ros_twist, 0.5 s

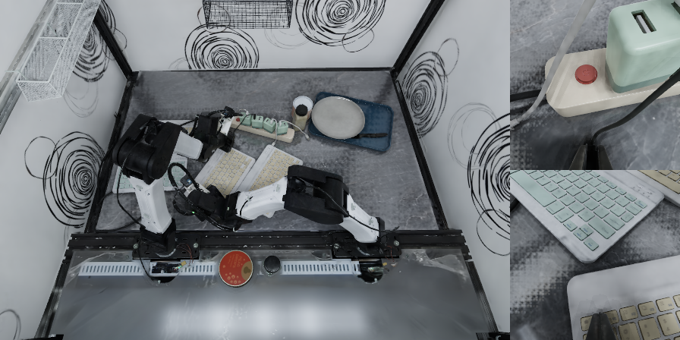R 162 226 19, 54 57 -63, 73 -68 2, 2. L 411 123 13, 65 -40 -65, -52 -86 0, 8. Camera -168 28 854, 45 0 -89, -1 -100 -1

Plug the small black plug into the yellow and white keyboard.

right_twist: {linear: {x: 0.066, y: 0.030, z: 0.013}, angular: {x: 0.21, y: -0.16, z: -0.03}}
right_gripper: {position: 0.013}
left_twist: {linear: {x: 0.000, y: 0.000, z: 0.000}, angular: {x: 0.00, y: 0.00, z: 0.00}}
left_gripper: {position: 0.000}
